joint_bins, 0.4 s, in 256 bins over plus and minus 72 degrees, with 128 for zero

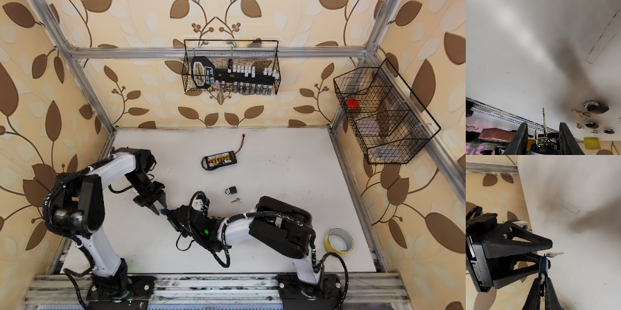R joints 69 112 54 34 14 97, 219 164 101, 53 75 -40, -24 -31 -92, 3. L joints -8 103 71 -73 22 -60, 249 208 79, -29 -32 -90, 80 -59 -5, 28. Camera -156 -61 892, 63 0 -78, -1 -100 -1

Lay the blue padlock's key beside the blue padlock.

128 128 128 128 128 128 0 128 128 128 128 128 128 50
